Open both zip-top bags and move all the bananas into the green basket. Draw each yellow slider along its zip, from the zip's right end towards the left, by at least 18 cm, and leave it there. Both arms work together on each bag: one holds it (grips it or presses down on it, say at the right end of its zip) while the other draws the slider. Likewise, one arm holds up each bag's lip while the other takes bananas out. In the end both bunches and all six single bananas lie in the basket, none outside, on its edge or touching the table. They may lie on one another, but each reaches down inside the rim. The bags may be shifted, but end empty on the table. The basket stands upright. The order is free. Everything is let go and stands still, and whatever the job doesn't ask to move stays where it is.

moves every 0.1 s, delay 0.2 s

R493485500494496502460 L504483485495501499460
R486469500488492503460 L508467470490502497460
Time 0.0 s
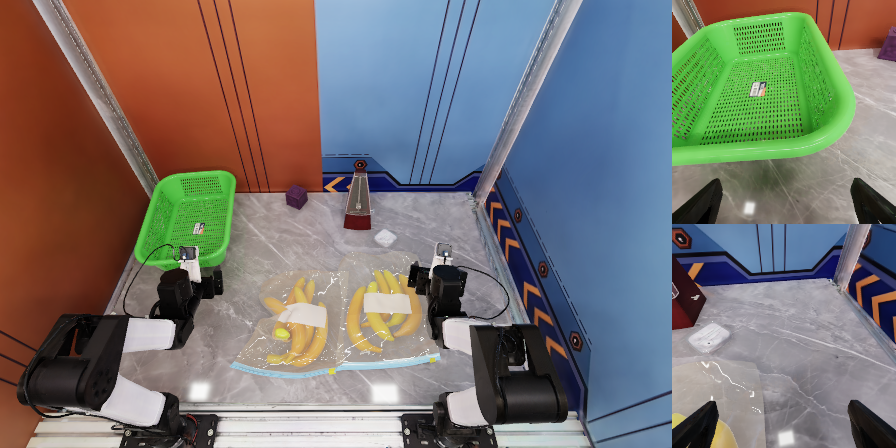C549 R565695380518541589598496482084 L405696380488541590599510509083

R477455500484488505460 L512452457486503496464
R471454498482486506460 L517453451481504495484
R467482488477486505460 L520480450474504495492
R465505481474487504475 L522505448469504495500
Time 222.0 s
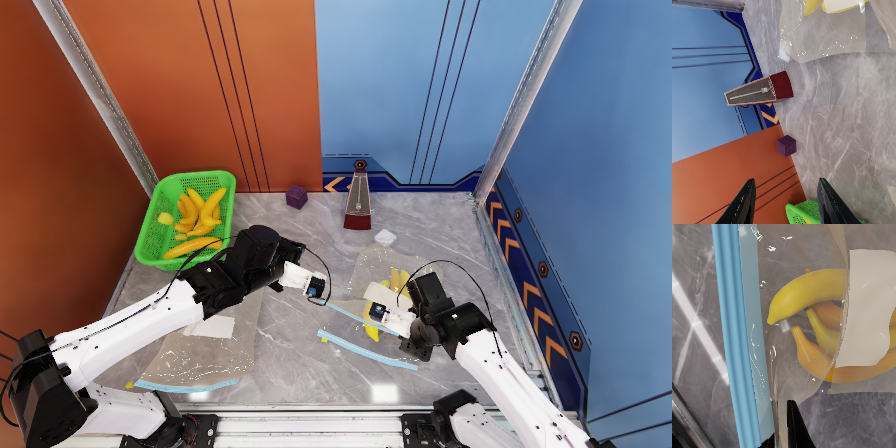C549 R538692330481593531539478589008 L481660361545558568464581454044

L518508471505505501500
L515506476504505500500
L513506478504504500500
L514507478505504500500
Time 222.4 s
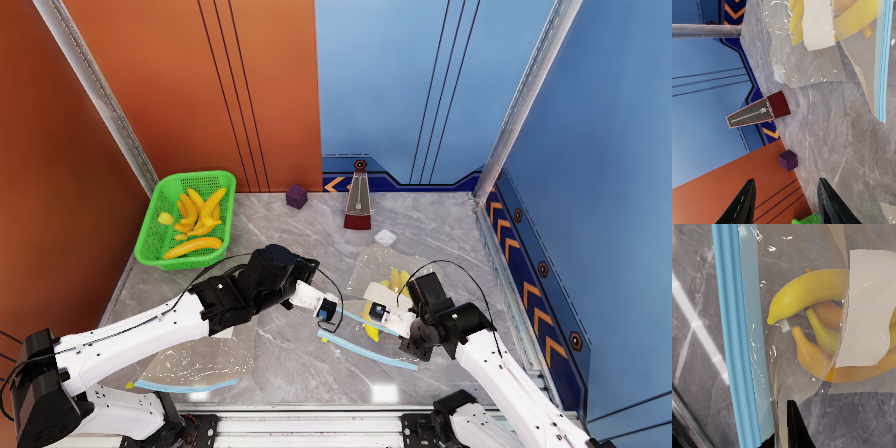C549 R538692330481593531539478589008 L489664351549558564458581459044

L516512474505505500500
L513511477504505500500
L512514481505504500500
L513517482506504500500
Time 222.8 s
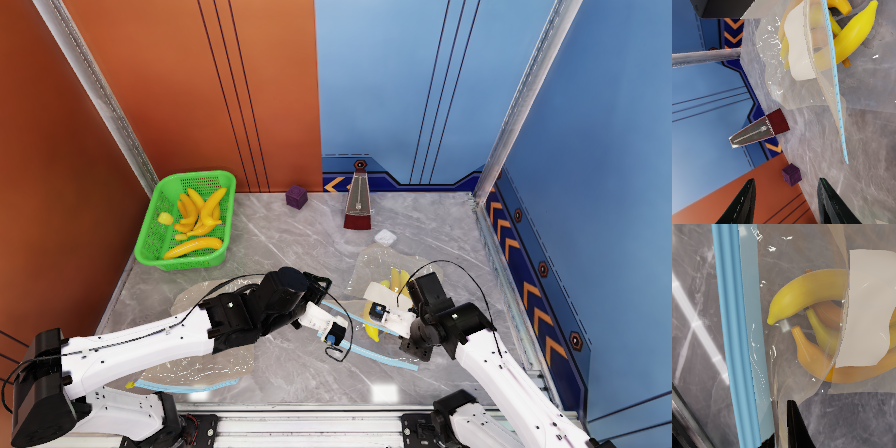C549 R538692330481593531539478589008 L495668342554558562453581465044

L517524478506506501500
L514522484505505502500
L512526490506504502500
L512530493507503502500
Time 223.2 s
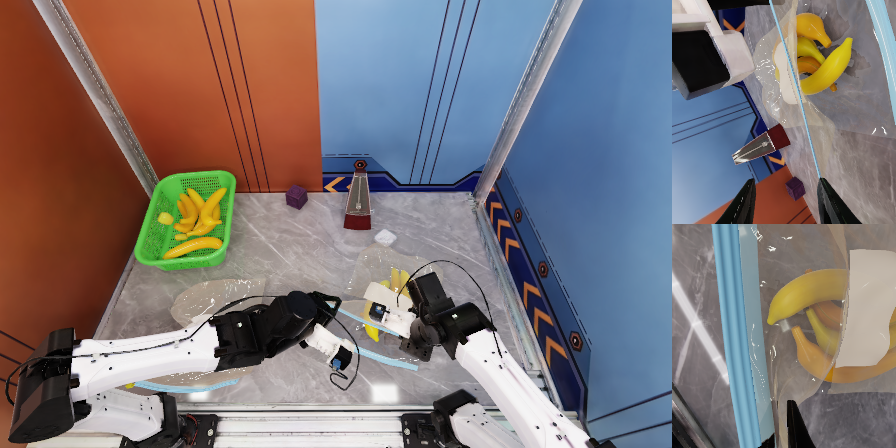C549 R538692330481593531539478589008 L500674335557557559450581470044

L514538490508504502500
L511530493507503502500
L511529500508503501500
L513527507509503499500
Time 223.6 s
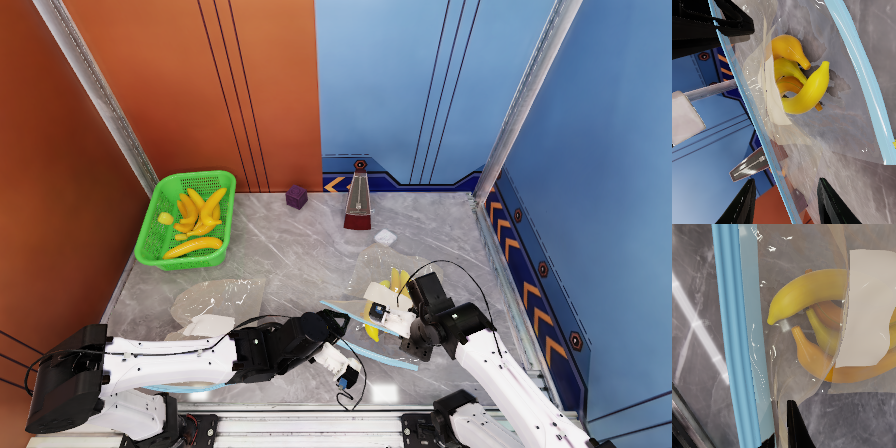C549 R539692330481593531539478589008 L503686330557558558444580476044

L514533509509503499500
L510530507508503500500
L511520511508503499500
L512510514509503497500
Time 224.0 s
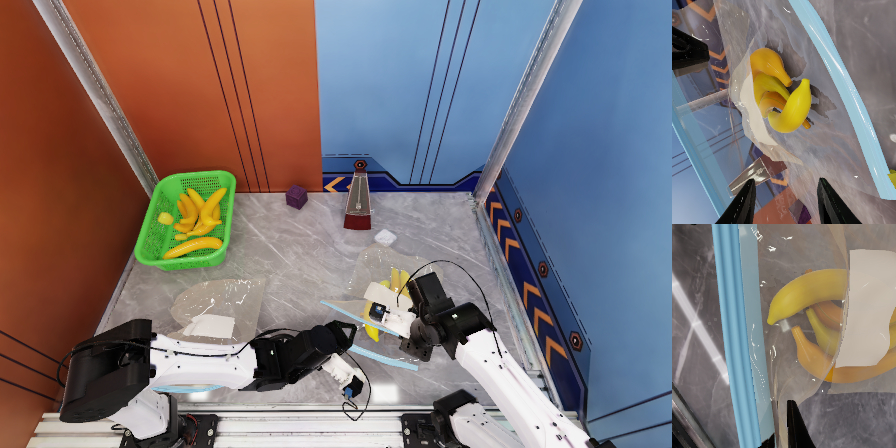C549 R539692330481593531539478589008 L507697332558556559442579482044

L512509515508503497500
L509509515507502498500
L507506515506501498500
L506503513505501498500
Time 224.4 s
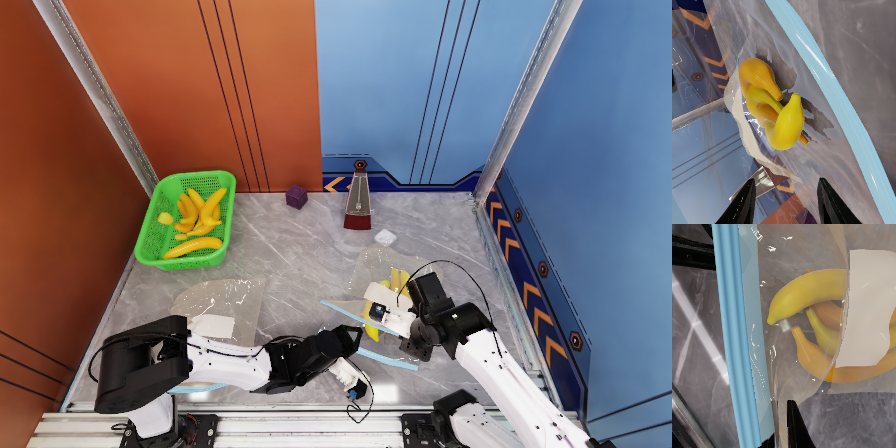C549 R539692330481593531539478589008 L511702334560552560442580489044

L506501511504502498500
L507500511504502498500
L507501511504501498500
L507502511504501498500
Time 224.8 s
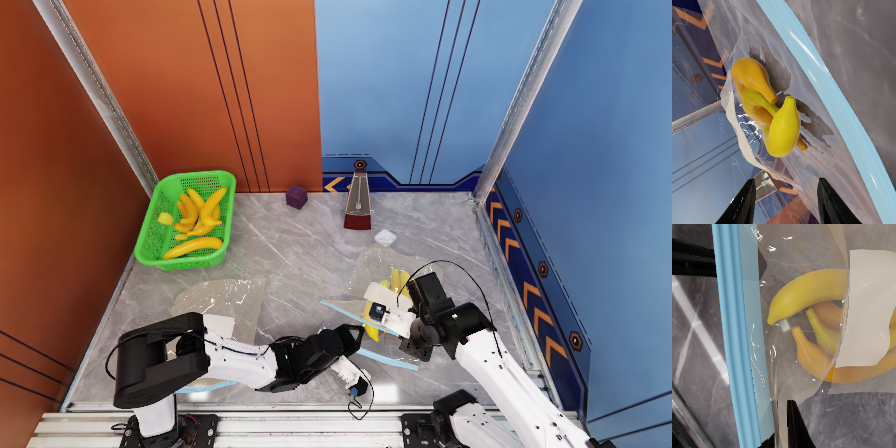C549 R539692330481593531539478589008 L512704336561551561442581492044

L505502509503501499500
L503499508503501499500
L502497507502500498500
L501497506
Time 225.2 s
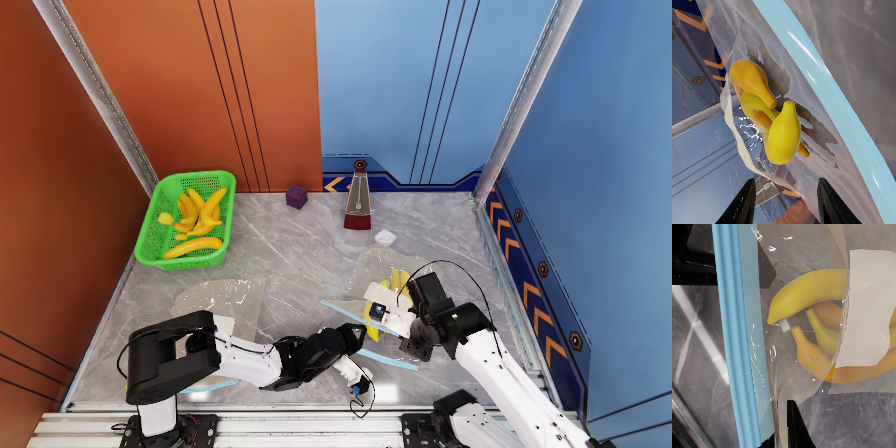C549 R539692330481593531539478589008 L514706337562550561441581494044

L501498506
L500499506
L500499505
L500499503
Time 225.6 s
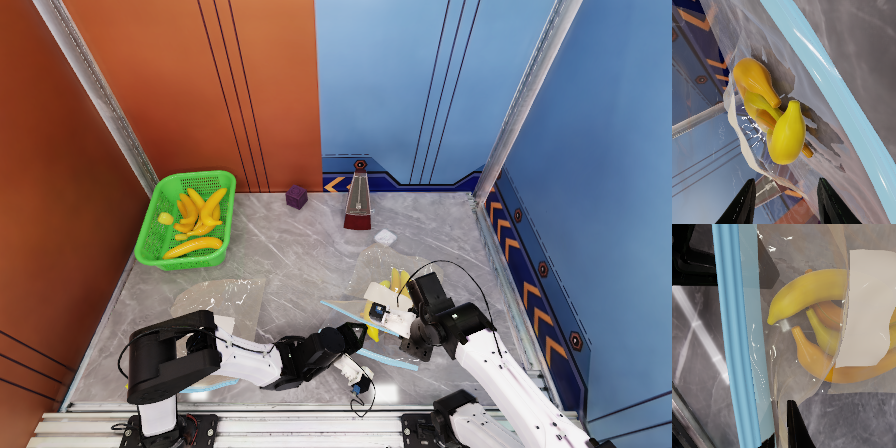C549 R539692330481593531539478589008 L514705338562548561442582494044

hold
hold
hold
hold
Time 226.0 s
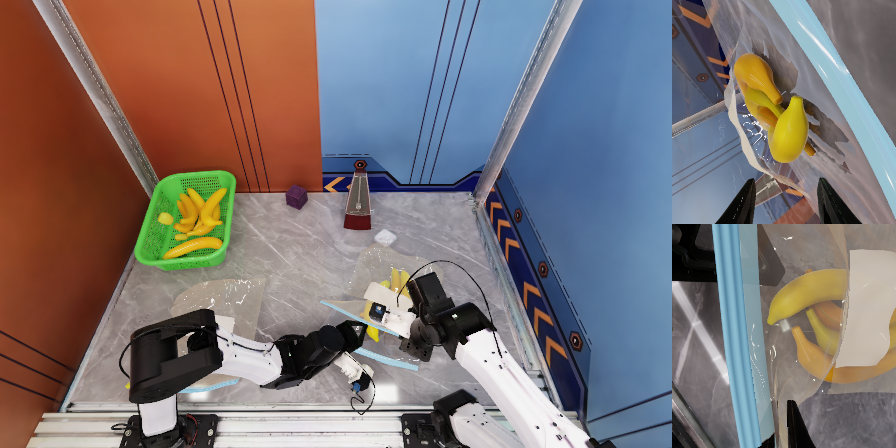C549 R539692330481593531539478589008 L514705339563548562443582495044

L501502502500500498500
L502504503499501496500
L503505504498501494500
L503505504497501493500
L503504503497501492500
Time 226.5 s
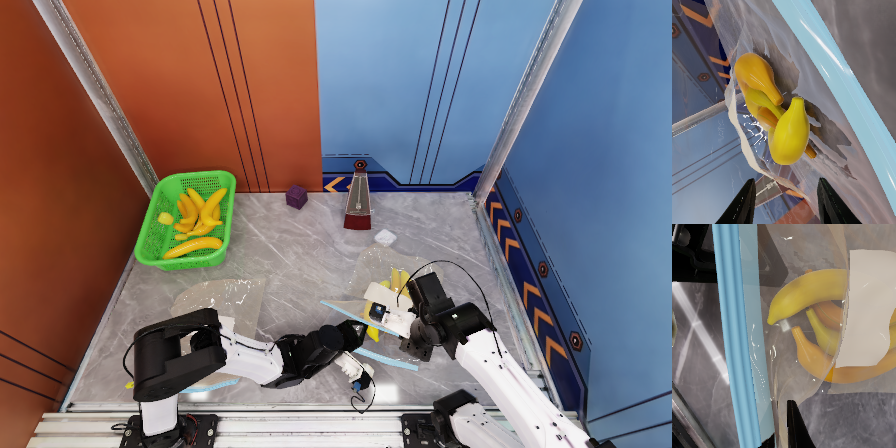C549 R539692330481593531539478590007 L515706340564546561445583495044

L503505502497501492500
L504506503497501492500
L505508504496500493500
L508508506497500495500
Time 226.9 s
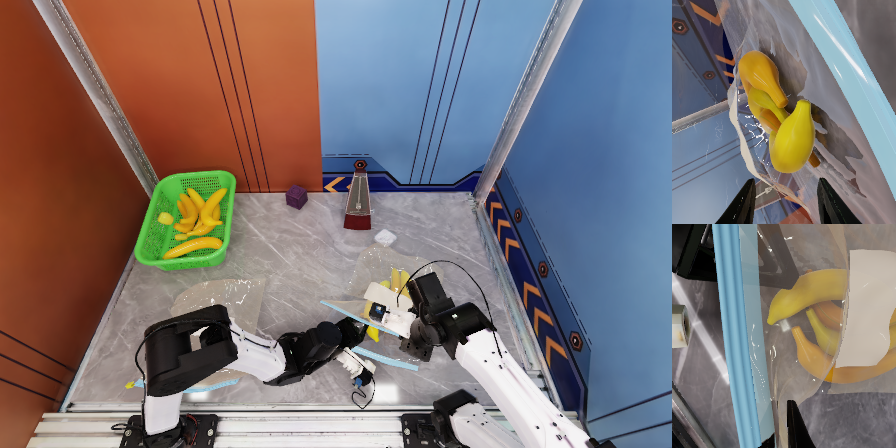C549 R539692330481593531539478590007 L516707342568543560451587494044

L511506507498500496500
L513502507498500496500
L511501506499500496500
L508502505
